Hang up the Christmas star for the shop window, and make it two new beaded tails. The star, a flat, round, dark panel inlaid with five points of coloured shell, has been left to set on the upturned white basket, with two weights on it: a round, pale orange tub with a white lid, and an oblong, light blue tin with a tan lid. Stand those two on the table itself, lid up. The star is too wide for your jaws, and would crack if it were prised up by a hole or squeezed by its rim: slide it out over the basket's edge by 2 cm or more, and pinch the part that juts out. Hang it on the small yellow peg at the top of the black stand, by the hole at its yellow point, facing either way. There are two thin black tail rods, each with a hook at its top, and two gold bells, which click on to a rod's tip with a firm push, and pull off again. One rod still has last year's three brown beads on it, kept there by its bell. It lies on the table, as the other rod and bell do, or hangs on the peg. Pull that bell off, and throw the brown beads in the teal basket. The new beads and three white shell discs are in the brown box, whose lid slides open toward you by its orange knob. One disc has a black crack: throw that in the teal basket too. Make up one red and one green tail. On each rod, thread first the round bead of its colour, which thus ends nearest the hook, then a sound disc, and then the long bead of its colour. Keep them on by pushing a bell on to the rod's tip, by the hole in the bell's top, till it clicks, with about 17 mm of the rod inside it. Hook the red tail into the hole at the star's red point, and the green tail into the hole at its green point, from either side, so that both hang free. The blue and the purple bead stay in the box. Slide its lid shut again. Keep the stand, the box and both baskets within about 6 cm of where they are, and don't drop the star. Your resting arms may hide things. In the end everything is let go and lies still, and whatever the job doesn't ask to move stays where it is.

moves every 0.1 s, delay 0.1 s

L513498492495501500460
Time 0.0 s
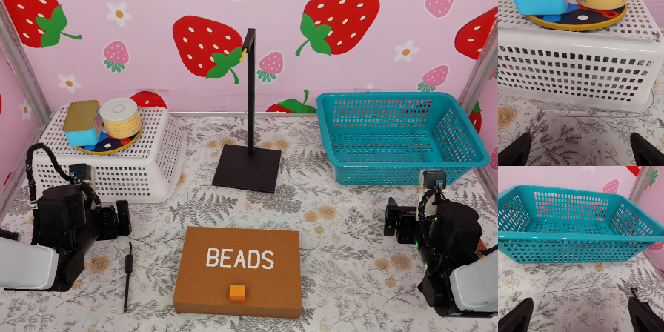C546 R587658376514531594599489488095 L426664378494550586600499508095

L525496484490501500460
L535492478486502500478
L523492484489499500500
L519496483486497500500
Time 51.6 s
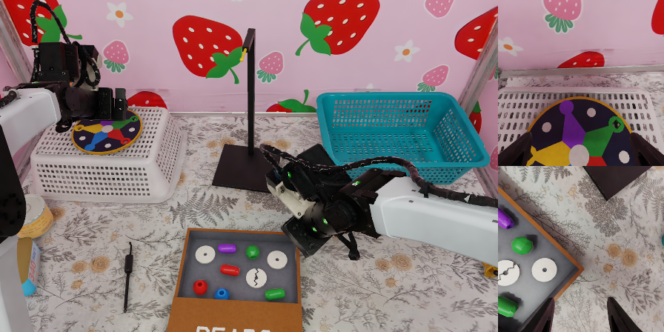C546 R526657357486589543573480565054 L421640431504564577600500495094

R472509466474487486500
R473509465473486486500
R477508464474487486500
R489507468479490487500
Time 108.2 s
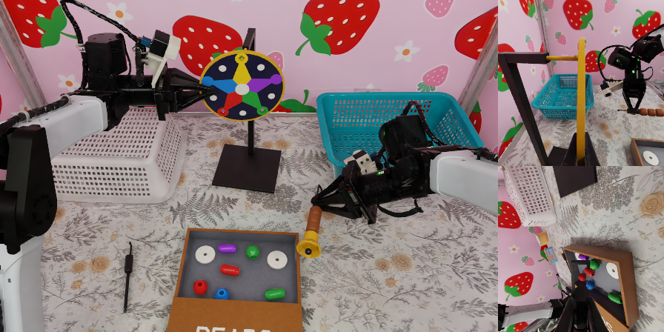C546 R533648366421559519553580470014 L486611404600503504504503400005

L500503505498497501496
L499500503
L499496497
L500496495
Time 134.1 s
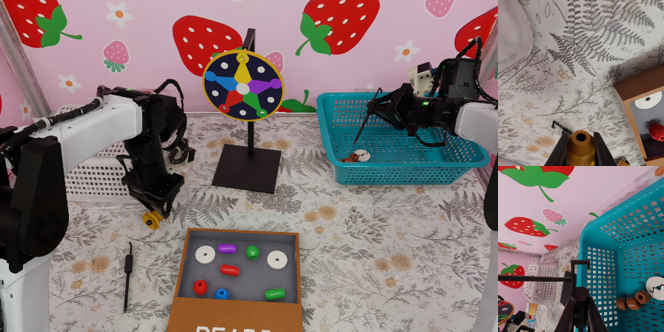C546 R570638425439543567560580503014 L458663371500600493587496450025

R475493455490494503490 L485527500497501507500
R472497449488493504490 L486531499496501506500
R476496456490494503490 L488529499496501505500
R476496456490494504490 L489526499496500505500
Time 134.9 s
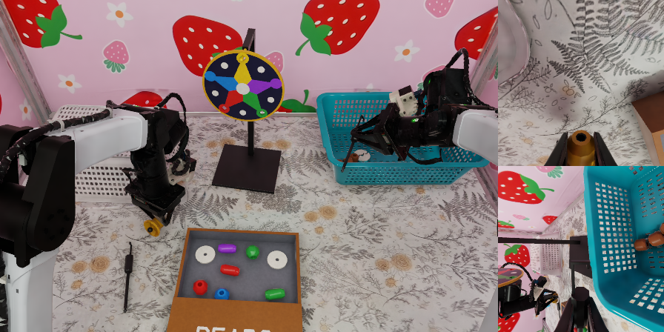C546 R557640403432553551557582491014 L456672373497600494586499449025

R476503453488494504490 L490518497496500504500
R474506449487494504490 L490518497496500504500
R478503456489495504490 L489518496495500504500
R478505456489495505490 L489516494495500505500
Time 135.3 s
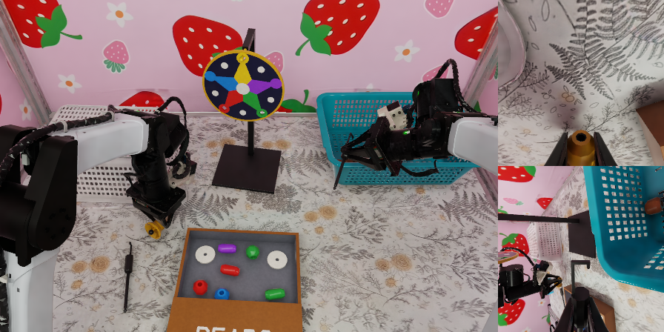C546 R550642393429557542556581485014 L457674373498600495586499449025

R479507456489495505490 L489514494495500505500
R477510453487494505490 L489512494495500505500
R480506459489495504490 L489511494495500504500
R483504464491496504490 L489511494495500504500
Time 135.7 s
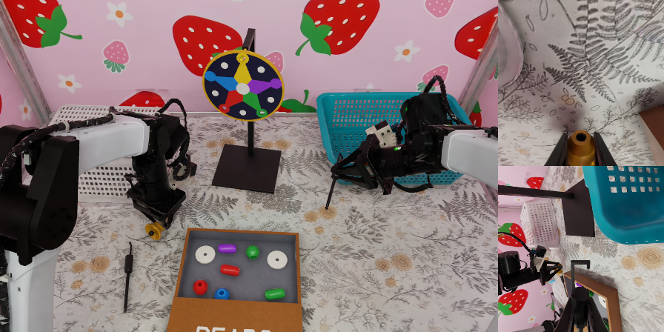C546 R544646383426559533555581479014 L456675373497600495586500449025

R485503466492496504490 L491510494495500504500
R486503468492496504490 L493506495496500503500
R487502471493496504490 L496502495497500502500
R489501473494497504490 L498500496
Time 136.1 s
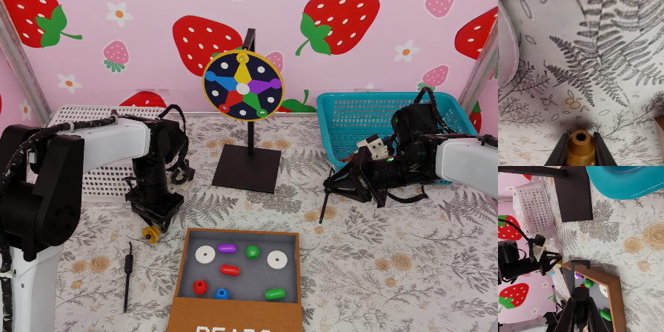C546 R540648376425560527555580475014 L454678373494599492586501449025

R491500474494498504490 L499500498
R491499476495498504490
R492498479496497503490
R492498480496497503490
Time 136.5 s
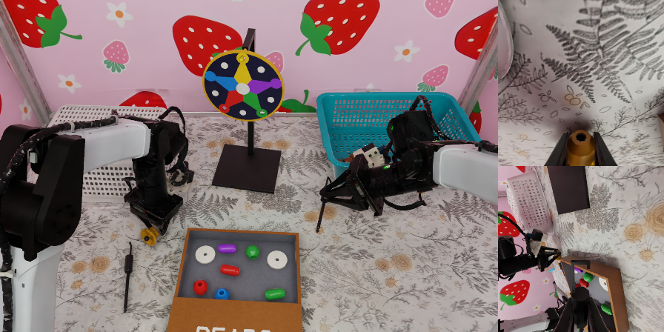C546 R539650372424561524554579472014 L454678372493599490586501449025

R492498480496497503490
R493498480496498503490 L501499502
R494498481496498503490 L501499502
R496496484497498503490
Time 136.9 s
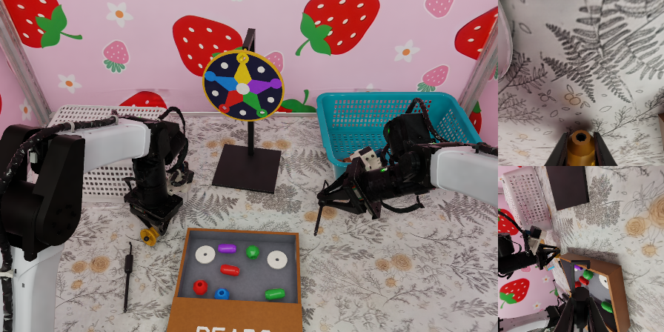C546 R537651371424561522554579471014 L454678372493599490586501449025

R496496486498498503490
R496496486498498503490 L501499502
R496496486498498503490
R497496488498498502490
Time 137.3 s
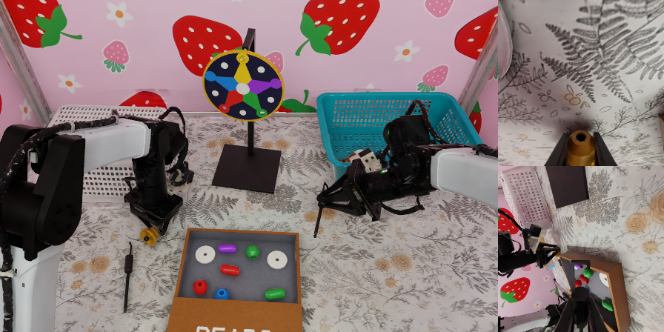C546 R537651370423560521554579471014 L454678372493599489586500449025

R498497492
R499500495
R500502497
R500502498
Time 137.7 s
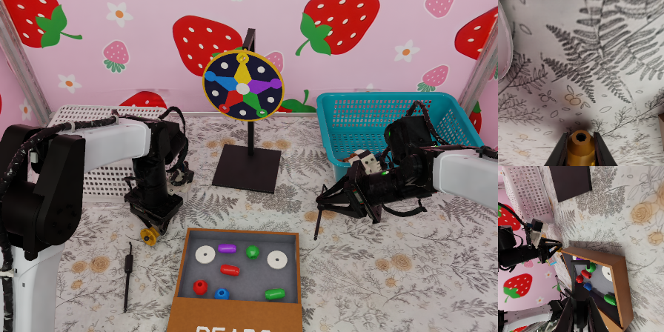C546 R536649367422559519553580470014 L454678372493599490586500449025

hold
hold
hold
hold
L500499501501500500520
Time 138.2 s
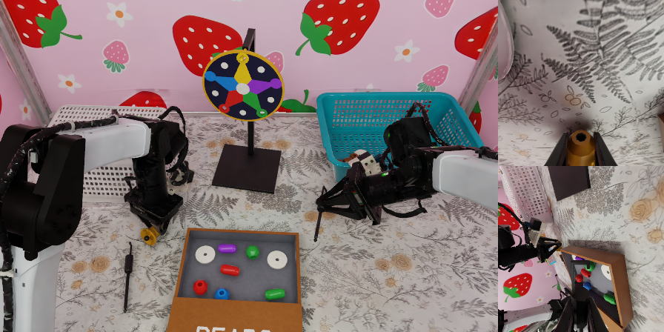C546 R536650367422559519553579470014 L454678372493599490586500449025

L500499500501500500520
L500500500501500500512
hold
hold
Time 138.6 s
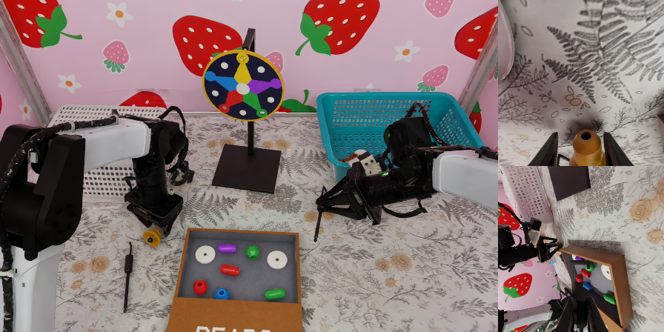C546 R536650367422559519553579470014 L454678372493599490586501449044

hold
L500486498
L500471498
L503459497500499500500
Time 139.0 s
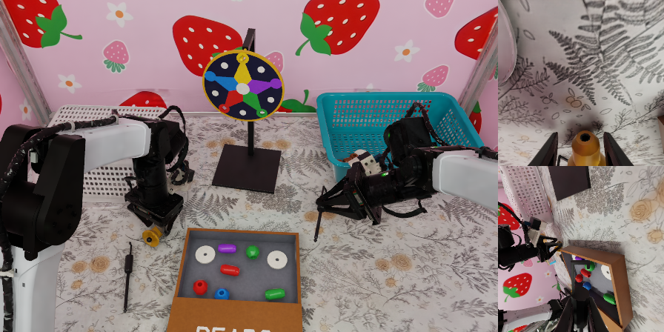C546 R536650367422559519553579470014 L454678372493599490586501449044

L507450498
L516451493502495499500
L524458487502492499500
L535469482503488499500
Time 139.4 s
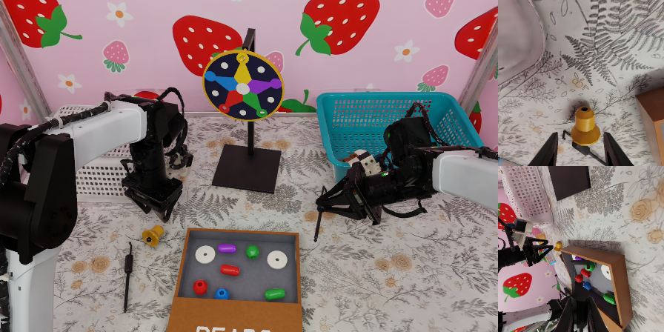C546 R536650367422559519553579470014 L456667374494600492587502451044

L542477481504485498500
L537482485505485498500
L538485487506482497500
L539487488507481497500
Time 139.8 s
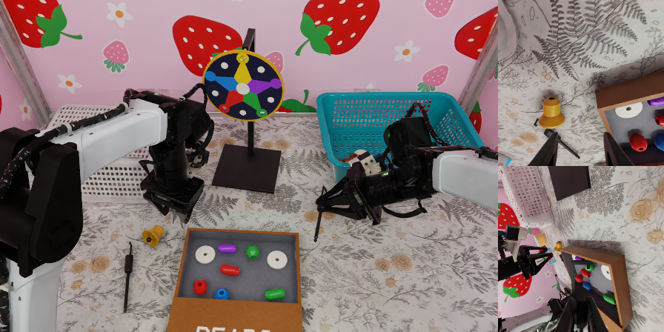C546 R536650367422559519553579470014 L467662368495600495592503460044

L539489489508481497500
L542489488508481497500
L543489488508480497500
L541490489508480497500
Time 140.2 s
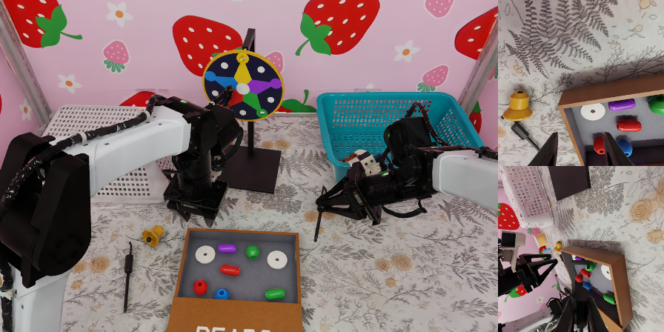C546 R536650367422559519553579470014 L480661364497600500597503475044

L542489491509480497500
L543487494511479497500
L542488496511480497500
L537495497509482498500
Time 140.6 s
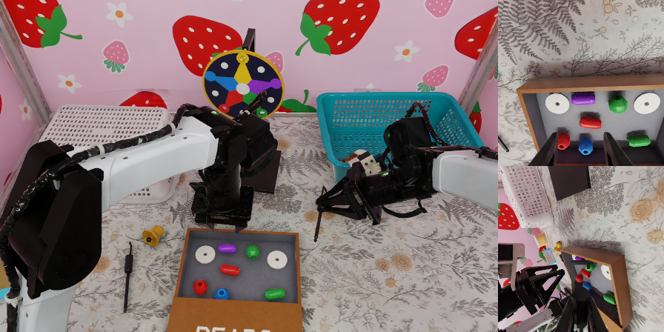C546 R536650367422559519553579470014 L493658359499600506600502491044

L530502498507484499500
L523508499505486500500
L517508500504489500500
L511508502504492500500
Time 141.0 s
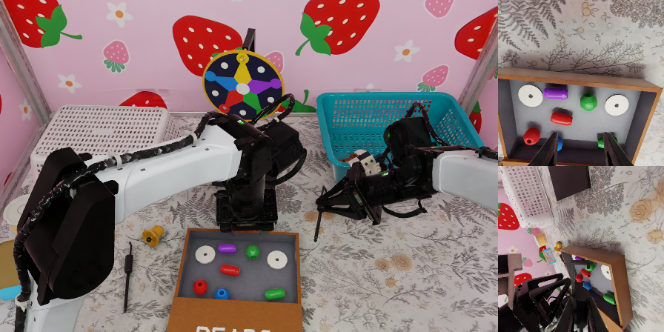C546 R536650367422559519553579470014 L502658357500599511600500504044

L508508504503495500500
L506510504503497500500
L504513503
L503516501
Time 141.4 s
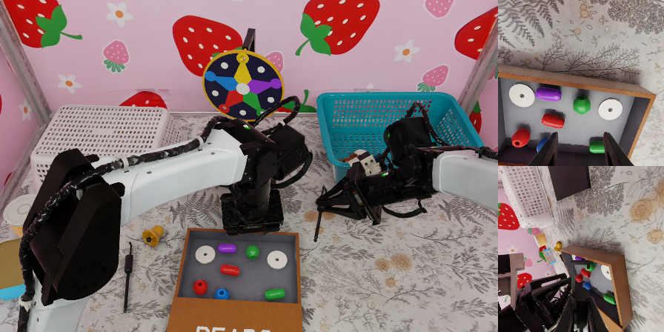C546 R536650367422559519553579470014 L504659357501599514600498509044

L502518499
L501518498
L501515498
L501511498
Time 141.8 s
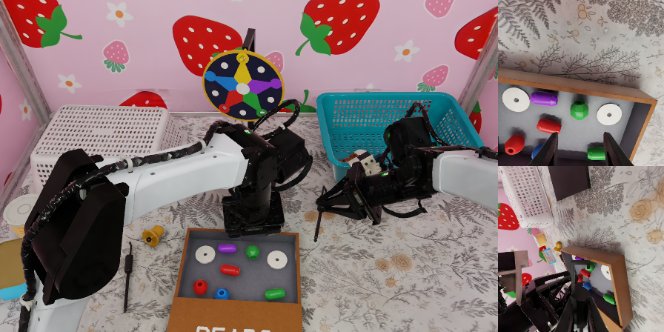C546 R536650367422559519553579470014 L504662358501599515599497510044

L500509498
L500509498
L499508497
L499506498
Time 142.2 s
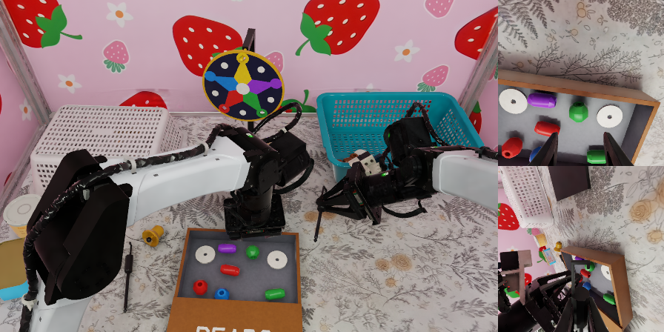C546 R536650367422559519553579470014 L505663358500599515600498510044

L499502499
hold
hold
hold
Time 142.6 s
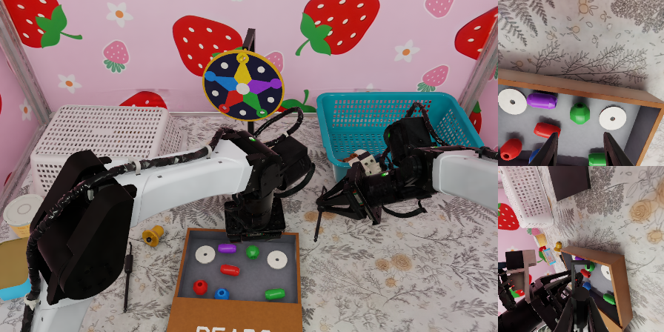C546 R536650367422559519553579470014 L504664357499599515600500510044

L500506500500499500494
L500512500500499500494
L500518500
L500521500
L501514501
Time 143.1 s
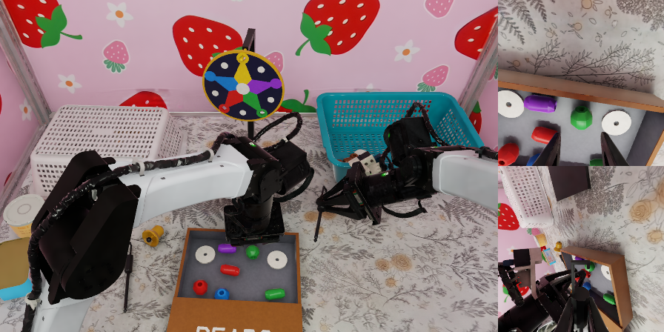C546 R536650367422559519553579470014 L504668357498599514599500511039

L502512501
L503510502
L502510502
L502510501
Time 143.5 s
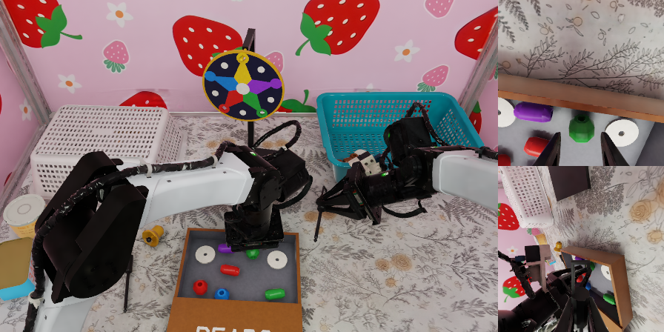C546 R536650367422559519553579470014 L504672357498599515599500511039

L501510501
L501508501
L501509500
L501509501
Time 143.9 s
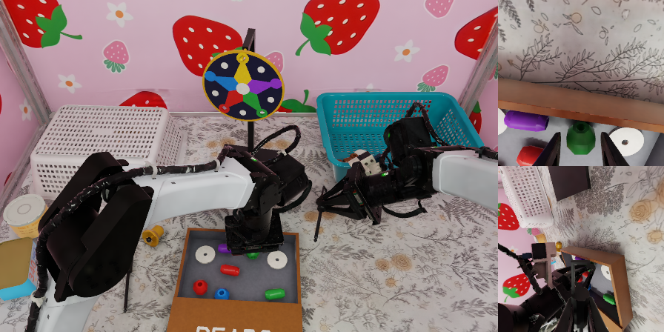C546 R536650367422559519553579470014 L504675357499599515599500511039

L501507500
L501504500
hold
hold
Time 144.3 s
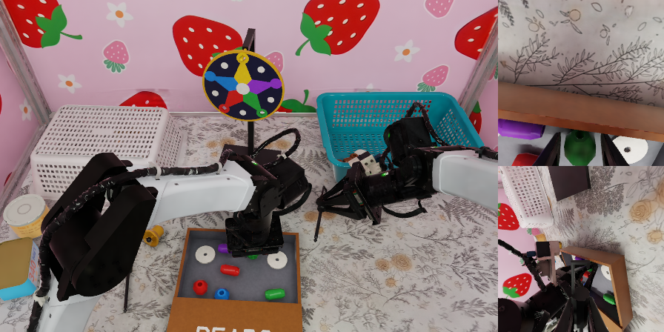C546 R536650367422559519553579470014 L504677357499599515599500511039

hold
L500501500499500500480
L500501500499500500480
L500501500499500500489
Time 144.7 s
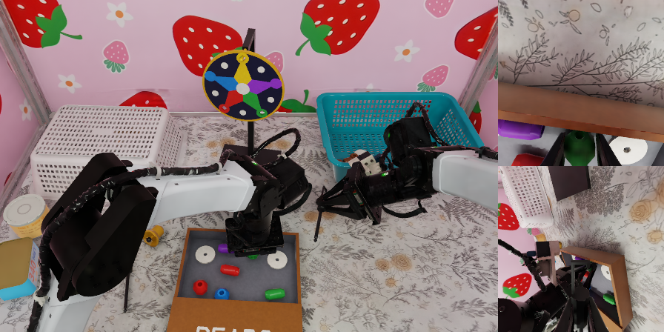C546 R536650367422559519553579470014 L504677357499599515599500511028

L500500500499500500494
L500500500499500500494
L500500500499500500494
L500485499499500500504
L500470499
L500465499
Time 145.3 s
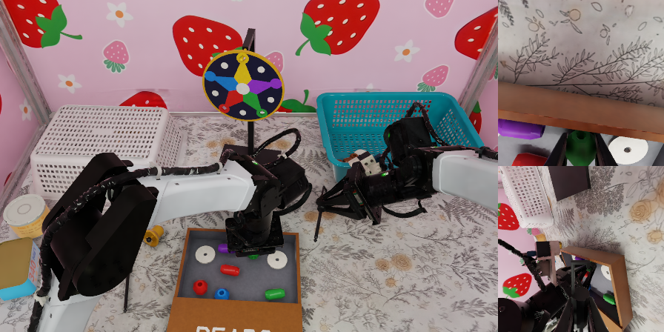C546 R536650367422559519553579470014 L504676357498599514599501511025

L500458499500501496500
L497455495499501493500
L496454490498503486500
L498452489498504478500
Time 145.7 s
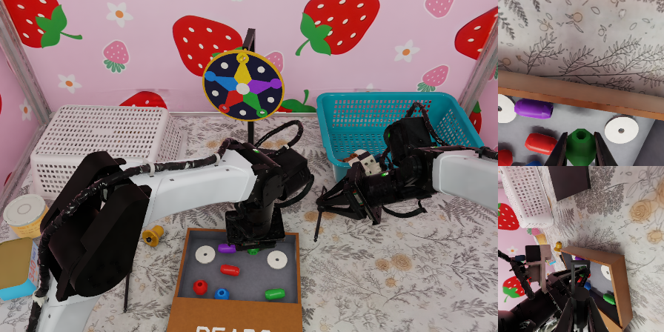C546 R536650367422559519553579470014 L504670356498599511599500510025

L497459487498506473500
L499468485497507471500
L504474485497508469500
L508474486498509468500
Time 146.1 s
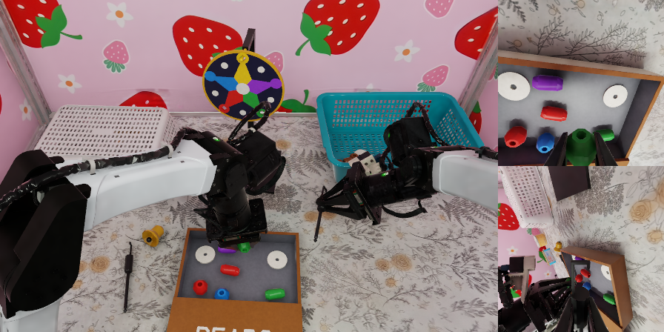C546 R536650367422559519553579470014 L500662351518598506598482509025

R485501503 L510471488499509468500
R471502505 L511469489501508468500
R466503506 L512470492502508472500
R464505509 L510471491502508473500
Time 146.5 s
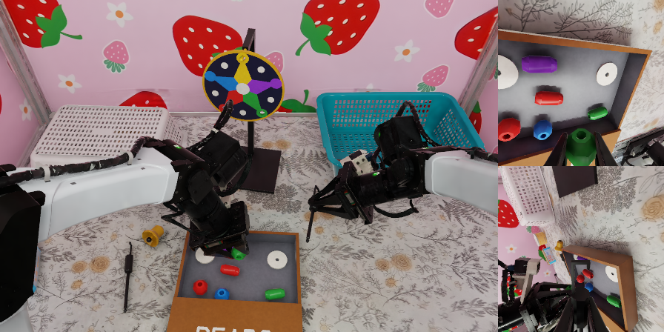C546 R530649367421559518554580473015 L498659346540592498592461508025

R464508513498504501490 L510471492502508472500
R468510514498505500490 L508473492502507475500
R464510515498505500490 L507471491502507474500
R466506518499505500490 L508470491503507474500
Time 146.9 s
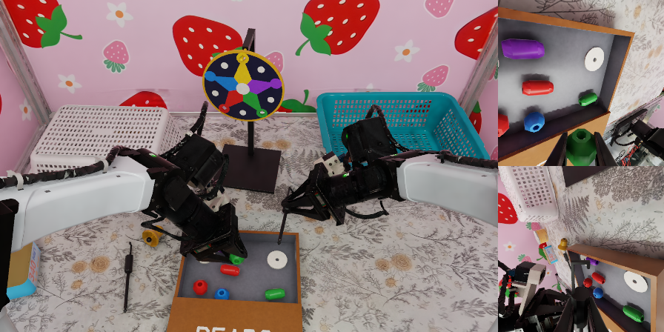C546 R519651366421559516554580473015 L498657343555583493583445507025

R467504519500505501490 L507471491503507475500
R476501520501504501490 L507473494504506479500
R488499518501505501490 L507471493504507476500
R495498516501504501490 L505469490503507473500
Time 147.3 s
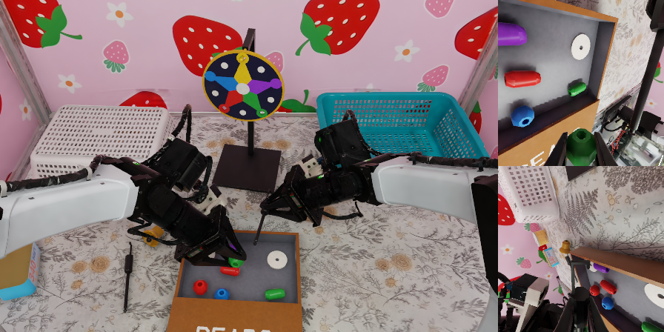C546 R510652368421560516554579471014 L498654340567573489574433507025

R498499514501503501490 L504469491502507472500
R498499512 L506469494503507473500
R498500512 L509471502505507477500
R498500512 L509475505506506481500
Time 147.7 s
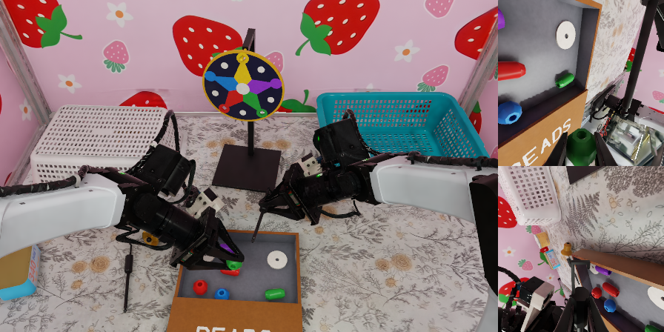C546 R509652369421559517553579470014 L497652338578560484562422509025

R498500510 L507479506506505485500
R499500507 L507483508505504489500
R500500503 L506485509505504491500
L507484511506503491500
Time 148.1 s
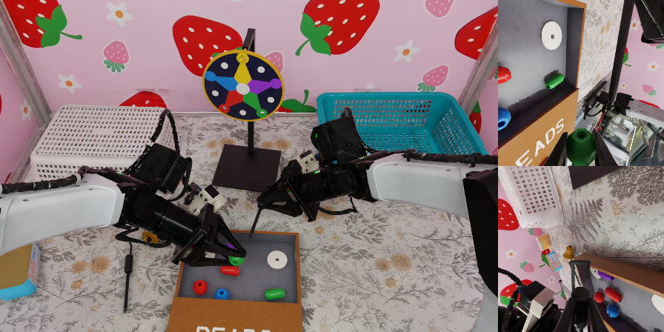C546 R508652371421559519553580471014 L498651339582554483556418508025

L507482513506503491500
L506482511506503491500
L506481509506503492500
L505481506506503492500
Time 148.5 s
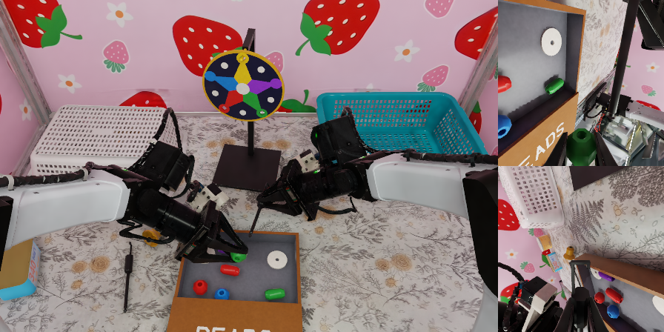C546 R508652371421559519552580471014 L499651341583554482555417508025

L504481504506503492500
L504482504505503492500
L504482504505502492500
L504484503505502493500
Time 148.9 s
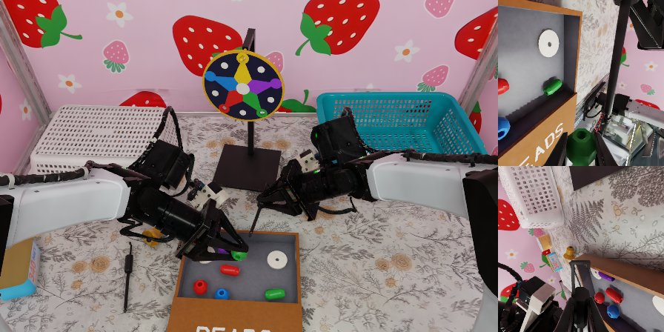C546 R508652371421559519552580471014 L499650342583552482554416506025

L503487502504501495500
L502490502504501497500
L501492502503500498500
L500494502
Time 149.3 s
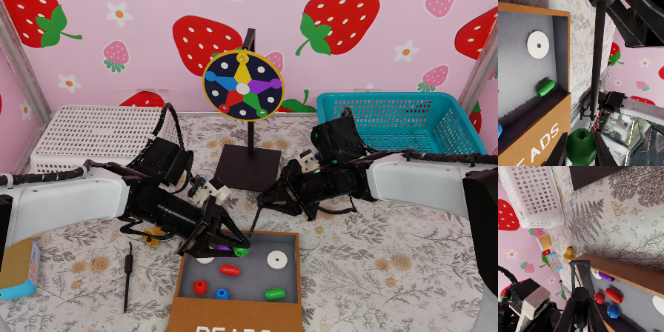C546 R508652371421559519552580471014 L500648342585549482550414504025

L500497501
hold
hold
hold
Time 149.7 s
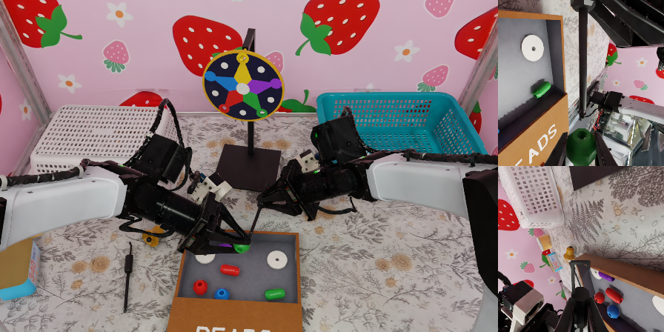C546 R508652371421559519552580471014 L500646343586548483549413502025

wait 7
L501502500
R500501500 L504503501
L505504502
L506505503500501500500
L505505502
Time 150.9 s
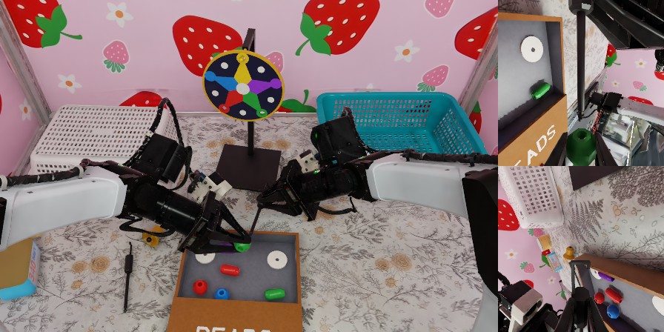C546 R508652371421559519553580471014 L501646343586548483549413502025

L504506502
L504505501
L504505501
L504505501
L504505501
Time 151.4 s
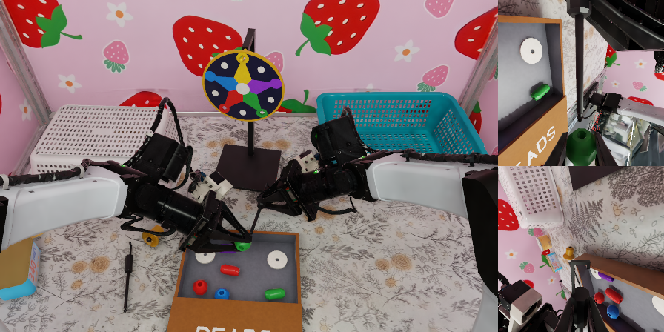C546 R508652371421559519553580470014 L501646343586547484548413502025

L503504501500501501490
L501502500500500501504
hold
hold
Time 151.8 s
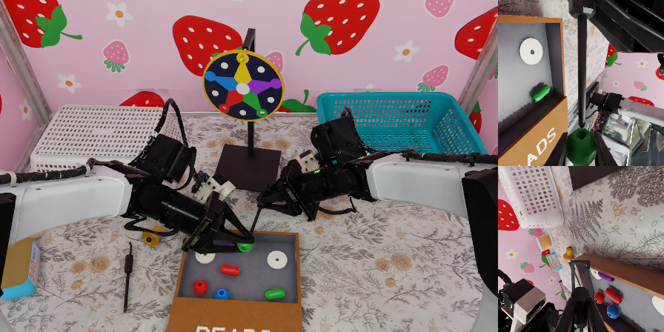C546 R508652371421559519553580470014 L502647344586548482549413502025

hold
R500501500499501500490 L498500502
R500502501498502500490 L497500503500499500500
R501502501498502500490 L497500503
R501501501 L498500501499499500490
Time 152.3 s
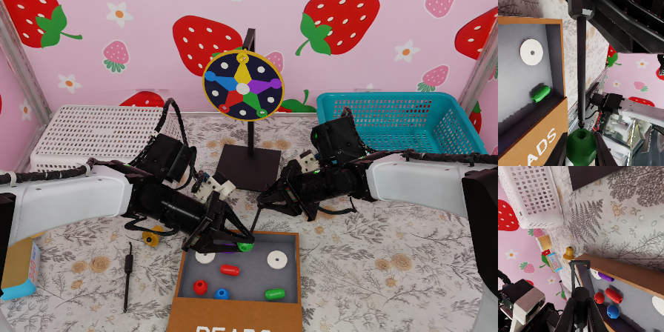C546 R508652371421559519553580470014 L502647344586548483549413502025

L498500501499499500504
L498500501
L498500501
L498500501
